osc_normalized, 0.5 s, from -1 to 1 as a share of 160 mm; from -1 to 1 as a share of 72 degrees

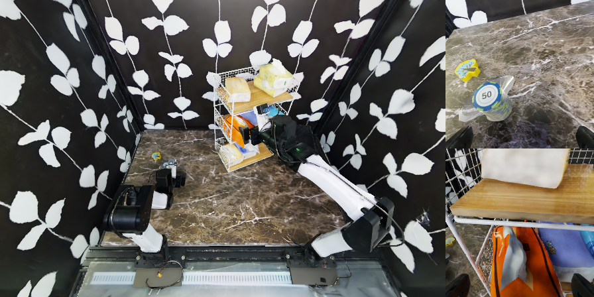R 415 -56 365, 85 46 -26, 48 -88 -1, 95. L 379 314 60, 87 8 -48, -1 -98 -18, 95. Camera -128 66 870, 64 -1 -77, 0 -100 1

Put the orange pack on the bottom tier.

[0.049, -0.019, -0.116, -0.013, 0.025, 0.086, -1.00, 0.000, 0.000, 0.000, 0.000, 0.000, 0.000, -1.00]
